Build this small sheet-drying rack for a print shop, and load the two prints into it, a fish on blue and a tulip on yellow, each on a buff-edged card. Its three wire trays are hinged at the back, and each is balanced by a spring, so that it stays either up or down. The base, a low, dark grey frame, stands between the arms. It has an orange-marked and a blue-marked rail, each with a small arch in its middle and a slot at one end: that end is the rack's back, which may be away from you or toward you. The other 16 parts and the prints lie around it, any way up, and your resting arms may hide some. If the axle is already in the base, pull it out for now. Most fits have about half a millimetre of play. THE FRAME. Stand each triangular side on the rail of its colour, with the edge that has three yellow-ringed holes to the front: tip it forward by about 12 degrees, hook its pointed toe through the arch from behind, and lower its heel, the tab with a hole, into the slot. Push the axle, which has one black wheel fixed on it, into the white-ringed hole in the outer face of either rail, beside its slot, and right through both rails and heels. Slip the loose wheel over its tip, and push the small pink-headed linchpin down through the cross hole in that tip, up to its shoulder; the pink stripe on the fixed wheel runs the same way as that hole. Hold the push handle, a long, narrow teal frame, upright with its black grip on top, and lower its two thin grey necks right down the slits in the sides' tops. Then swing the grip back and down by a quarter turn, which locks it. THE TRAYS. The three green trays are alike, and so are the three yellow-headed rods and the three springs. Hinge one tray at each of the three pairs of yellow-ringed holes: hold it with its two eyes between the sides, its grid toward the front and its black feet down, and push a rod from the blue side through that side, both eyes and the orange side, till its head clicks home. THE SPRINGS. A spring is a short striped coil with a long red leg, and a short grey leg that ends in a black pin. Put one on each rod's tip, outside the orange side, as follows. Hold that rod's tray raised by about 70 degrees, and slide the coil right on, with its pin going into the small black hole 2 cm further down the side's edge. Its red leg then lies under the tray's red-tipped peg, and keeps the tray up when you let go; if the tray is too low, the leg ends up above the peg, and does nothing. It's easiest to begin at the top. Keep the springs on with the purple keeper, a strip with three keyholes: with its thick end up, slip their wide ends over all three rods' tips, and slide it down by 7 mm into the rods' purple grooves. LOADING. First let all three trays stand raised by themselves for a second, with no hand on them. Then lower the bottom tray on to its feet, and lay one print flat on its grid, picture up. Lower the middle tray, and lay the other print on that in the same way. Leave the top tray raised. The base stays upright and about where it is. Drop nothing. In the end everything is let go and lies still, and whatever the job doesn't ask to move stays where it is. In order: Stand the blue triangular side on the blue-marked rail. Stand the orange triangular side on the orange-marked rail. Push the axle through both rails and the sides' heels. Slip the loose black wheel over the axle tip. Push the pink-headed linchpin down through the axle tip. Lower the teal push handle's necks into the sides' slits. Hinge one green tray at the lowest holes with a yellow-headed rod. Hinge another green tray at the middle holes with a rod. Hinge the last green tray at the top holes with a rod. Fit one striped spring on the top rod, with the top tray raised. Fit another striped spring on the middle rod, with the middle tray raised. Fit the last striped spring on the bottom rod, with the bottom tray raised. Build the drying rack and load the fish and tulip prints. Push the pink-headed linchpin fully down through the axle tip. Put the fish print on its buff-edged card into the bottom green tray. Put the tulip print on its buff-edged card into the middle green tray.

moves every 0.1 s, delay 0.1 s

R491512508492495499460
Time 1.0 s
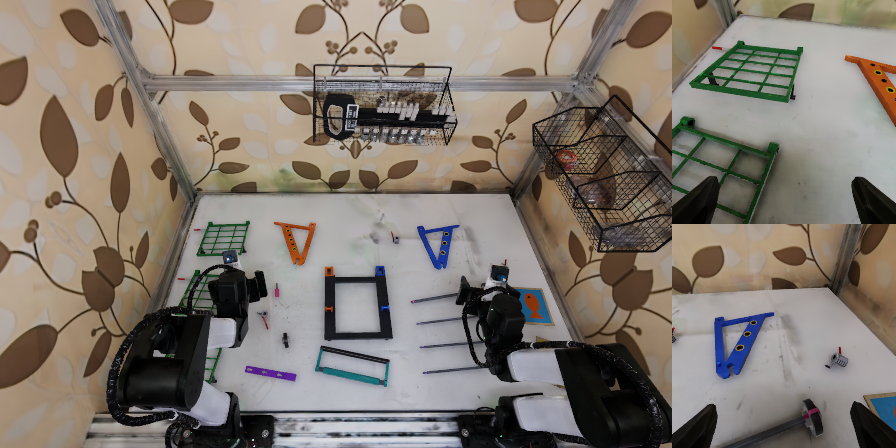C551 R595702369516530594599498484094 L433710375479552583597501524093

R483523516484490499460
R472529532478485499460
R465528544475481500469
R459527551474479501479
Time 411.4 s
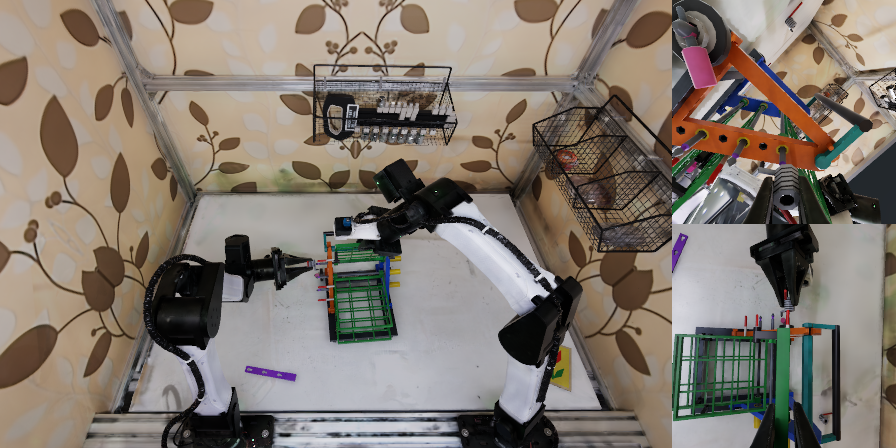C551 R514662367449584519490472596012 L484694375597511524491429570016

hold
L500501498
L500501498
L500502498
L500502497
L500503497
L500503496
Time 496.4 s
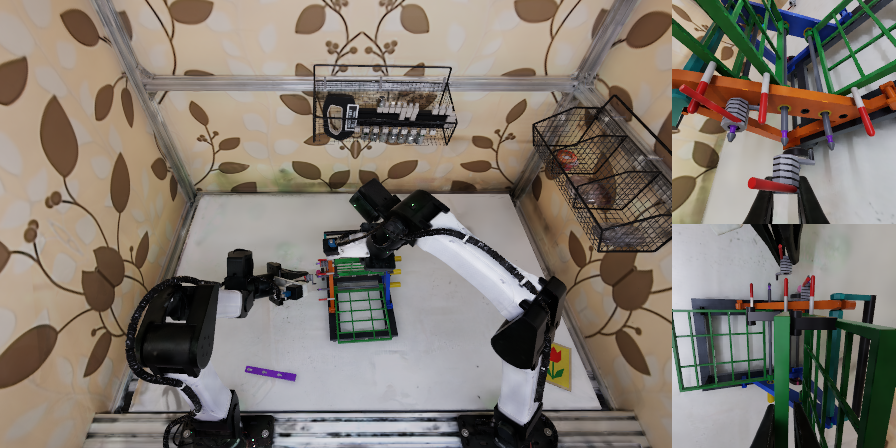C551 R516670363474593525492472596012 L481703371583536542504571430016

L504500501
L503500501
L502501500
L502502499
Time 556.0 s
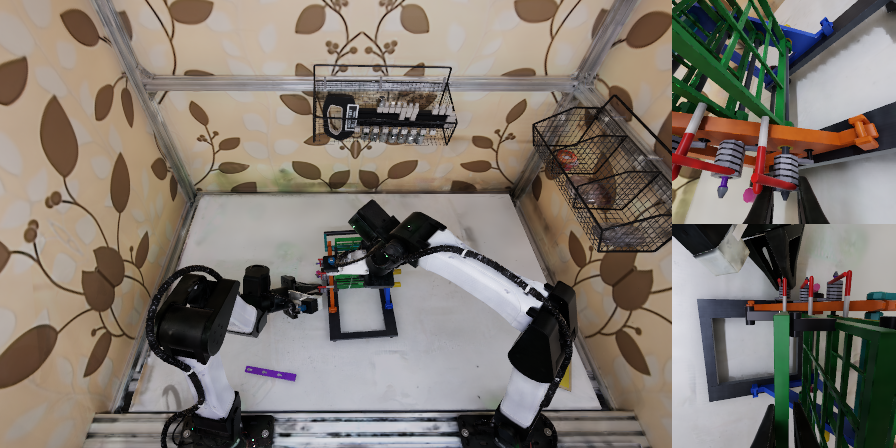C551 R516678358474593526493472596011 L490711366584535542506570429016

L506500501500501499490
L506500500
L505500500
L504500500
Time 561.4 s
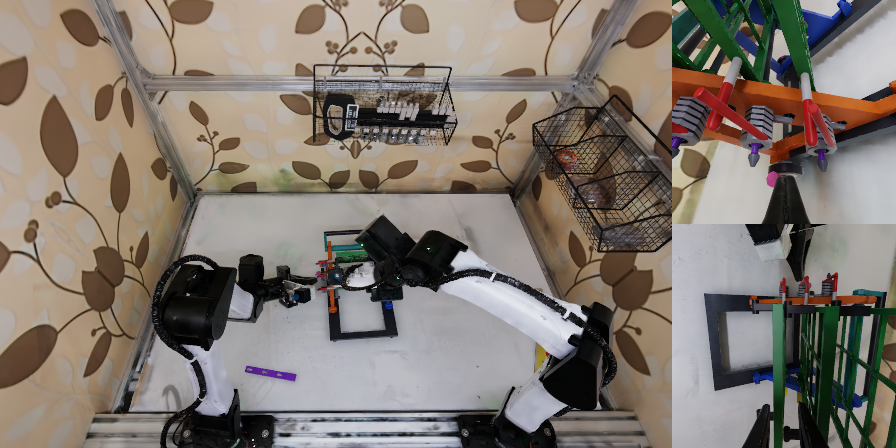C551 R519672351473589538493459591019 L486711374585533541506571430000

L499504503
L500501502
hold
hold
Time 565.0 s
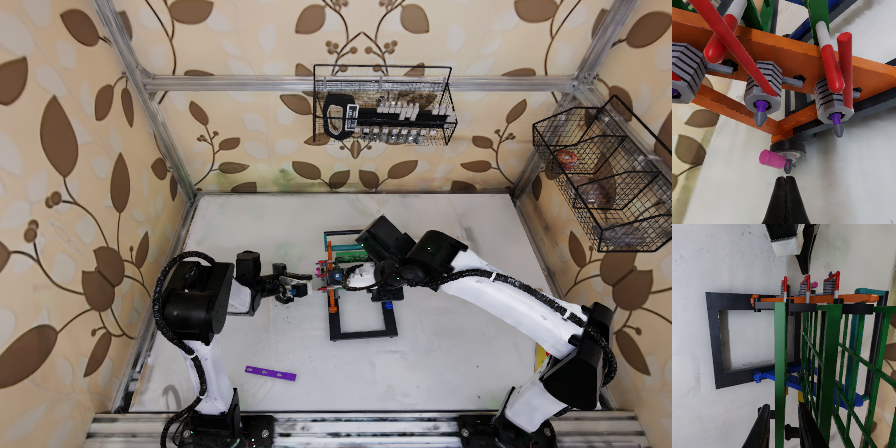C551 R519672350473589538492459591019 L481713377583536542506569428000

L494491491501502498500
L497493491501503498500
L499495491501503498500
L499495491501503498500
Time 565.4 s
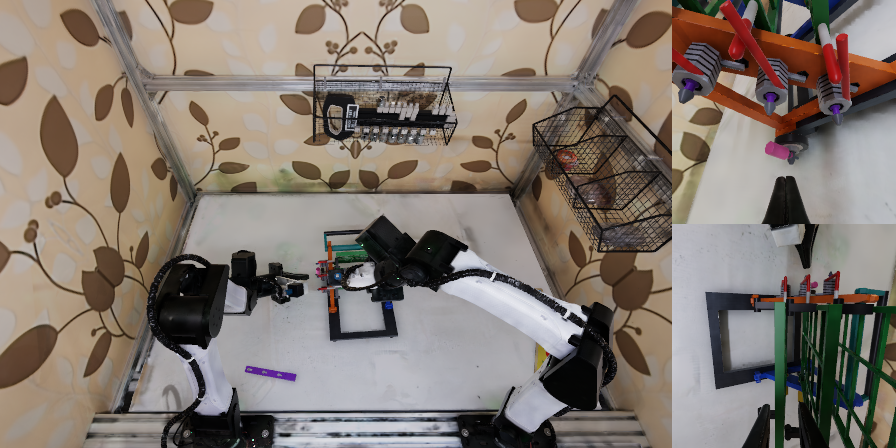C551 R519672350473589538492459591019 L480712377583536543506570429000

L499495491
L499495492
L499495494
L500495496
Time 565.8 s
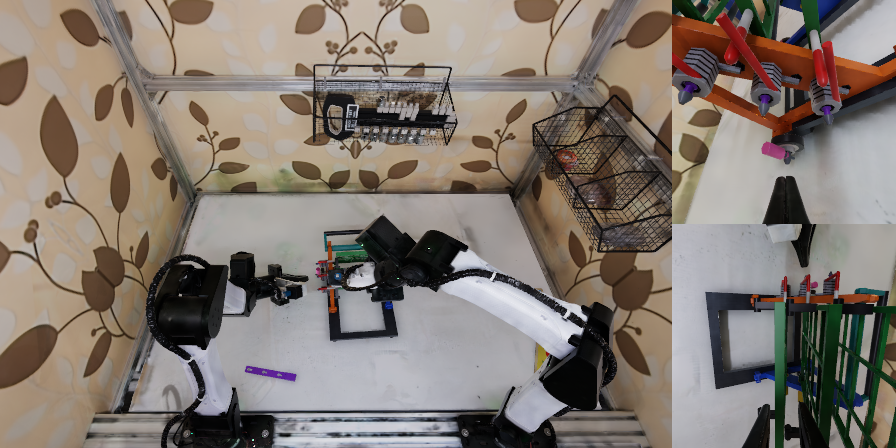C551 R519672350473589538492459591019 L479711375584535542506570429000

L500497497
hold
hold
hold
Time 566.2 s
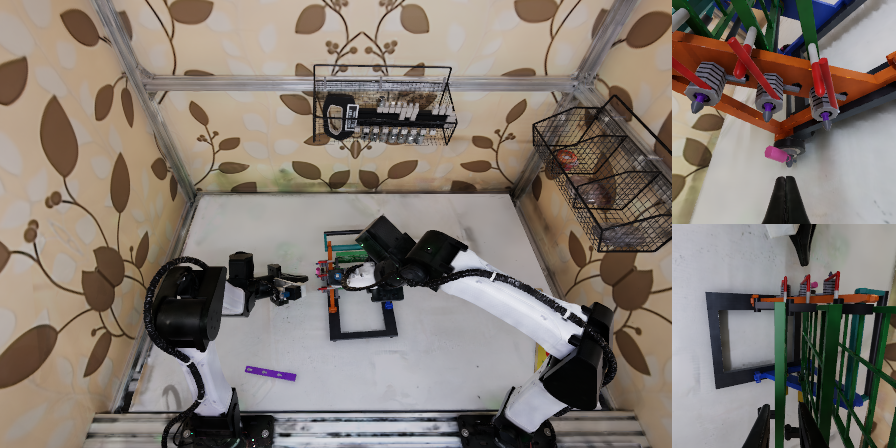C551 R519672350473589538492459591019 L480710375585534541506571429000

hold
R516494506506506497500 L497508493491499504528
R532487513511512493500 L494515484482499507528
R551476515518518491500 L490509478476500510519
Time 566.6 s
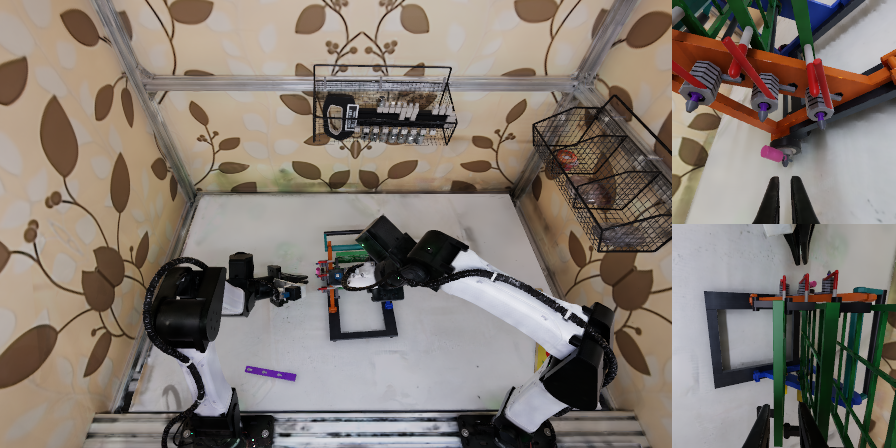C551 R521670351475587542494455589019 L479712372585538538504566425027

R565471514521523488500 L486502477475500512500
R576470510521526488500 L484490472475501513500
R579468508522528488500 L484484463474502513500
R576473502518528493500 L485479451474503513500
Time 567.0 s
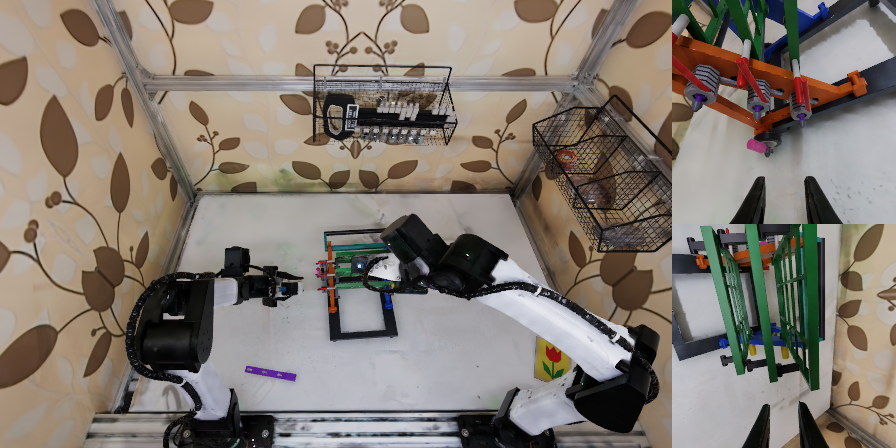C551 R538656355489575565508436576019 L476706367581551529498551414027

R570477498515528498500 L485474444473504513500
R560491501505528512500 L486469435473505512500
R551503505497528525500 L486464430473506511500
R541513510491527534500 L488460422473507510500
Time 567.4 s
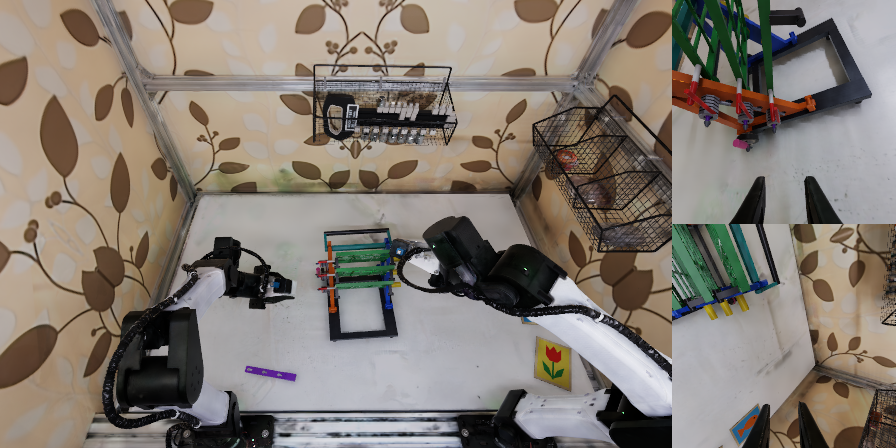C551 R559648355501567575535430562019 L472693353577562516491535407027

R528517510489523540500 L489458418473508509500
R521513511491521543500 L489462420474506512500
R519509511493520544500 L487468424474504515500
R521503510496520544500 L488497440472500526500
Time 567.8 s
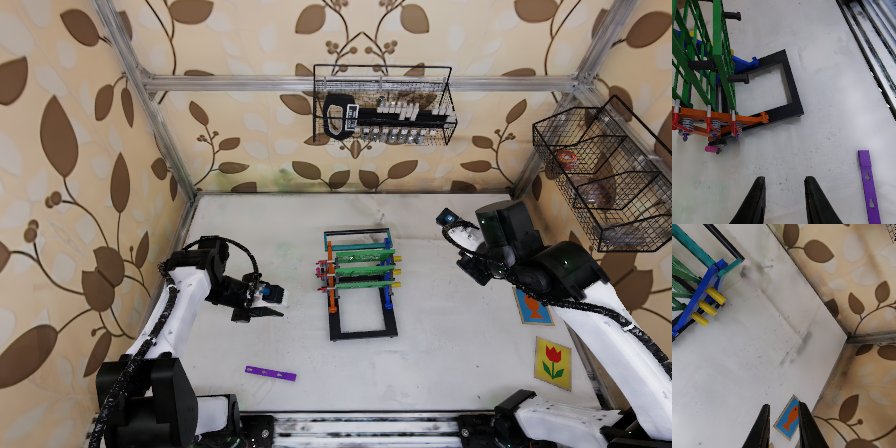C551 R572650359495572569573456551019 L470678334572569503485520403027

R522499509499520543500 L490522456470498536500
R522497507501518538500 L494546471472496545500
R521495506502516534500 L493556484478493550500
R519497505502513526500 L491559491488490553500
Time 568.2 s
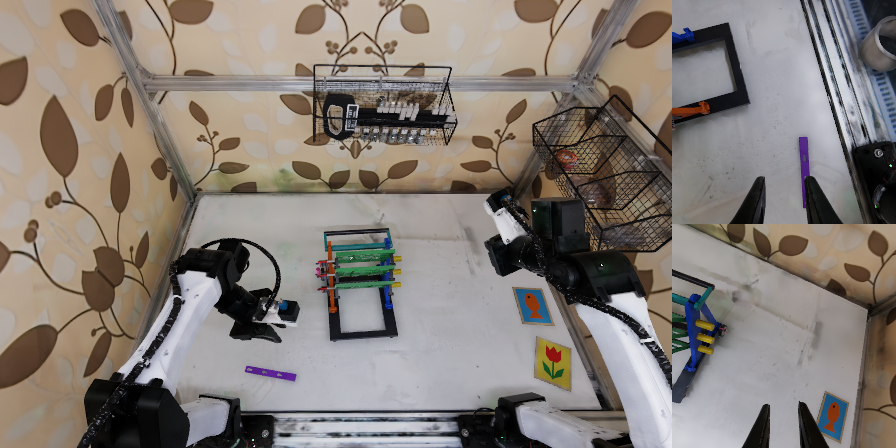C551 R584647360487568572595487530019 L472686321546587481478490403027

R518499504502511520500 L490557495497488555500
R510504504501506511500 L492551499510488552500
R505506504500503505500 L495545502519490549500
R500507505 L497537503525493541500
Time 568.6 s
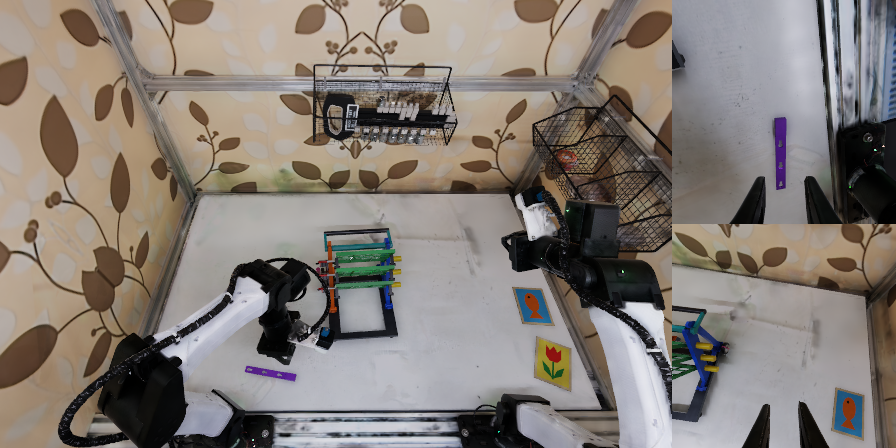C551 R589646360486565575598498520019 L475703315496598482486482403027

R500507505 L499530504528495534500
R500507505 L498522500523500524500
R500507505 L498516495516505518500
R500507505 L495509499510503512500
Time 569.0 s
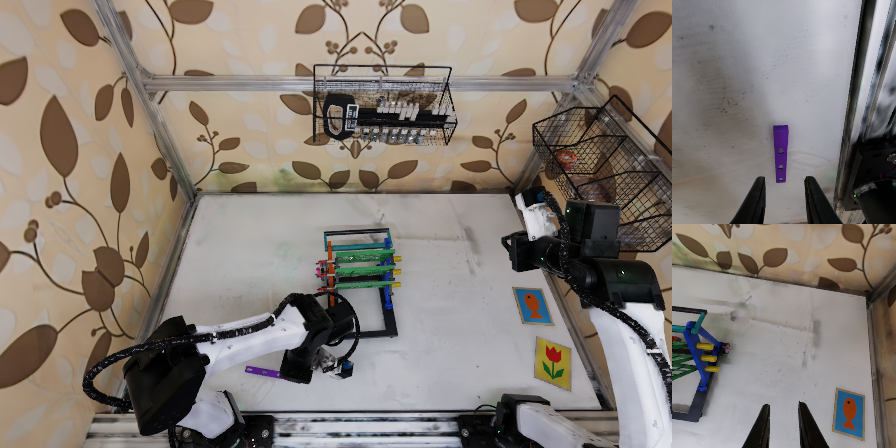C551 R589646360486565575598498520019 L478710311476597498483494402027

R500507505 L493505504507501510500
R500506505 L491503506506499508500
R501504504 L491502506505500508500
R501502503 L491502505504500507500
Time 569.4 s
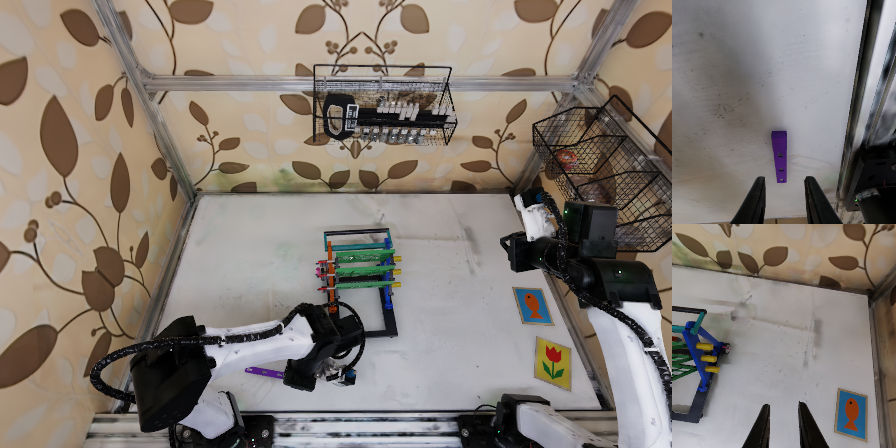C551 R589647361485564575598500520019 L478711311474597501483497401027

R500502502 L491502505503500507500
L492502503502500506500
L493501502502501505500
L495499500501501503500
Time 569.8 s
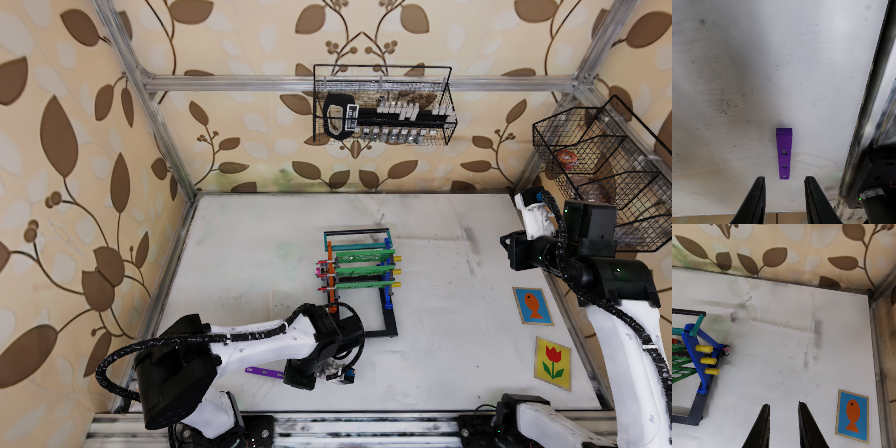C551 R589647361485565575598500519019 L477711313470595504484499401027

L496499499
L498499498
L498499498
hold
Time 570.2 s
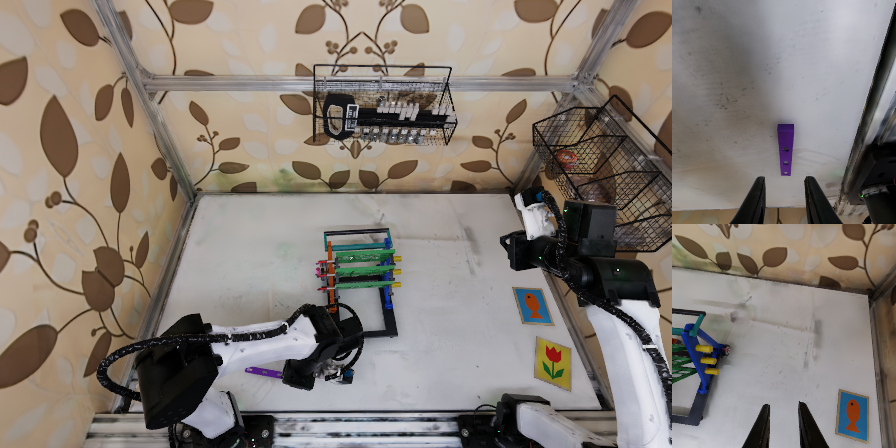C551 R589647361485565575598500519019 L476711313468595505483499401027

hold
hold
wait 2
L505511505501500497500
L509521509503500493500
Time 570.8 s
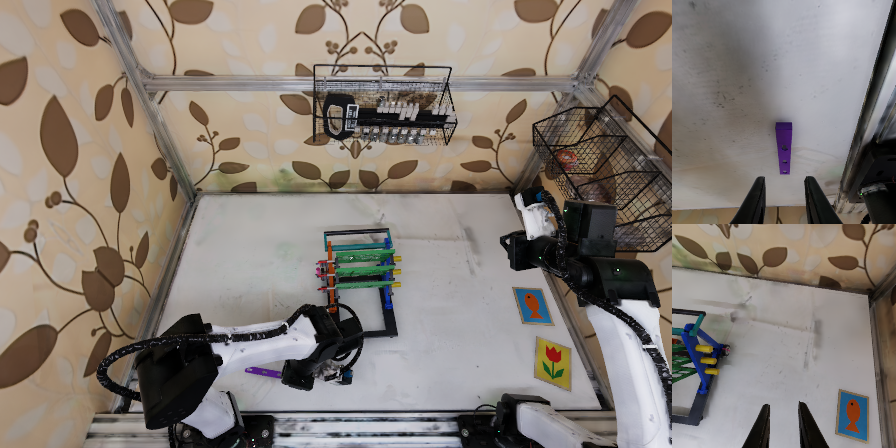C551 R589647361485565575598500519019 L475711312468595504483499401027

L505531510502499494500
L503535511502499495500
L498529507501499498500
L494522503500499500500
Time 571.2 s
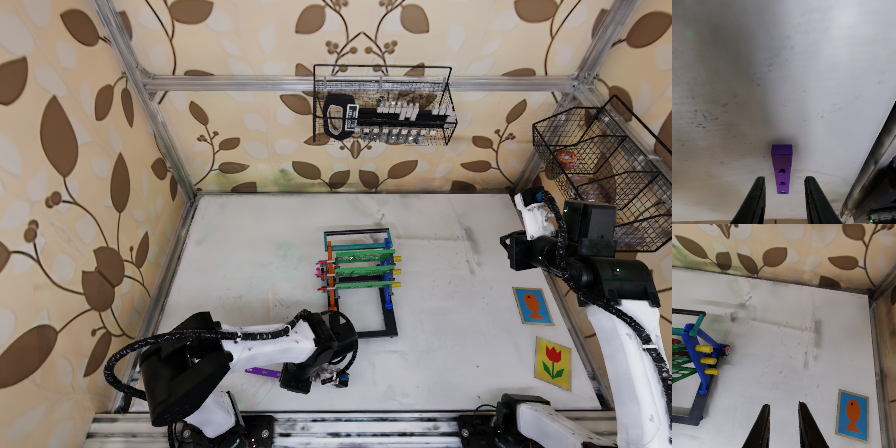C551 R589647361485565575598500519019 L472722312468595503485498401027

L498512504
L502507506
L502506505
L502506505
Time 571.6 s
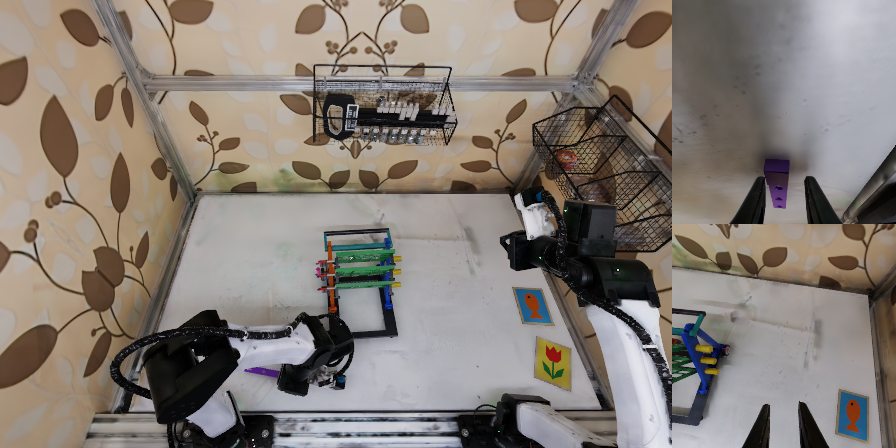C551 R589647361485565575598500519019 L472722312468595503485498401027

L502506504
L502506504
L502505504
L503501504
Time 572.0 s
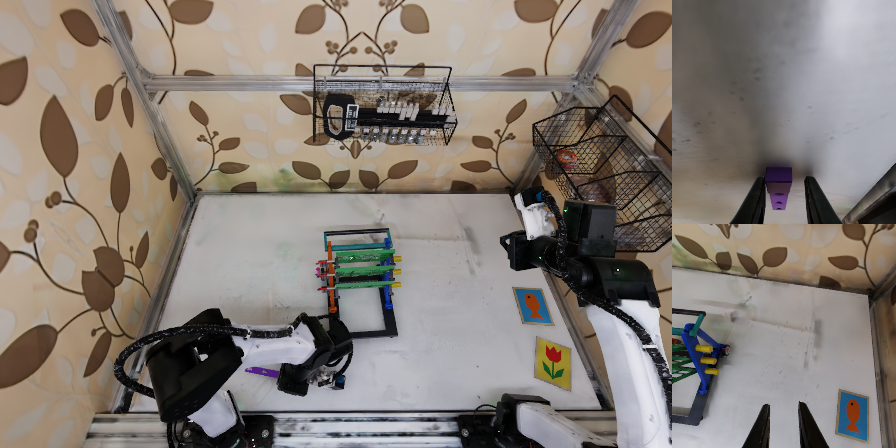C551 R589647361485565575598500519019 L472724313468595503485498401027

L503499503
L501498501
L501498500
L501498500
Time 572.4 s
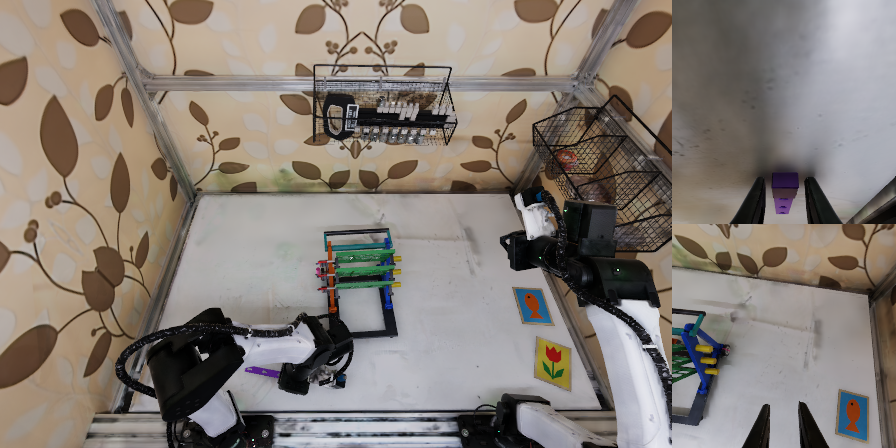C551 R589647361485565575598500519019 L472724313469595504485499401027

hold
L501498500
hold
hold
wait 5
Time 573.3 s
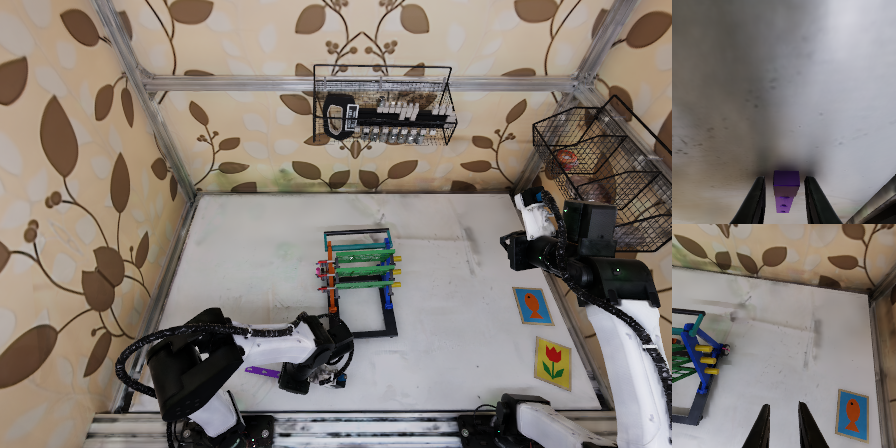C551 R589647361485565575598500519019 L472724313468595503485499401027

hold
hold
L500500500500500499472
L500500500500500499472
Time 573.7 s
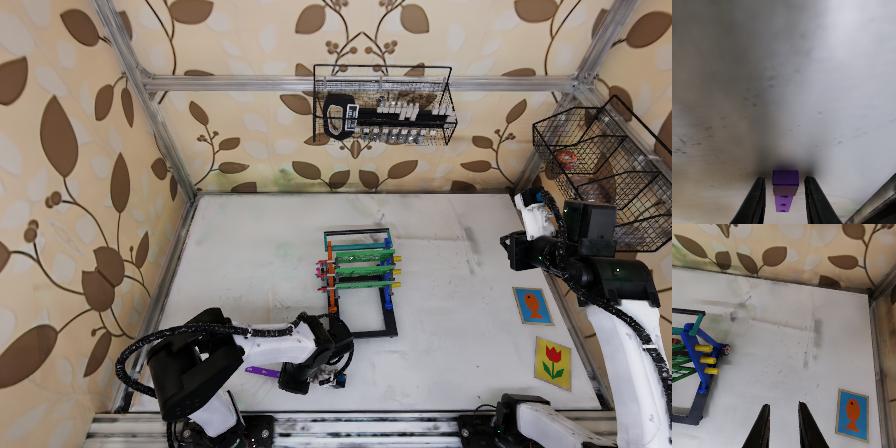C551 R589647361485565575598500519019 L472724313468595503485499401015

L500500500500500499486
L500500500500501500486
L500501500500500500486
hold
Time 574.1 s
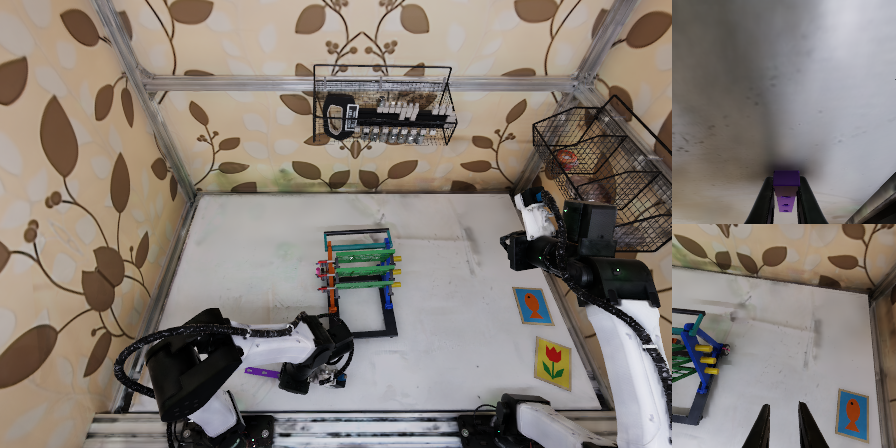C551 R589647361485565575598500519019 L472724313469595504485499401015

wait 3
L493490495497501503490
L486479490494502506490
L490463492490507504490
L497453495487511500490
L507446510484516490490
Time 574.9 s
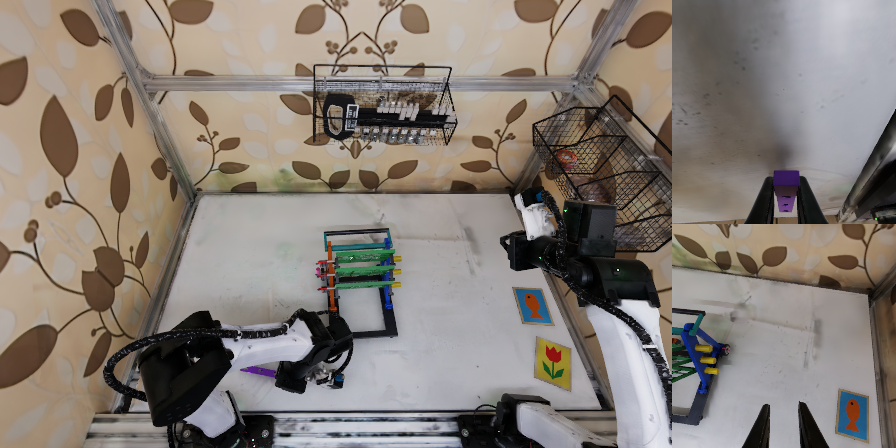C551 R589647361485565575598500519019 L472715314468595502480495402015

L512444522480520482490
L508442532483521478490
L505442535487522475490
L496442531493523476490
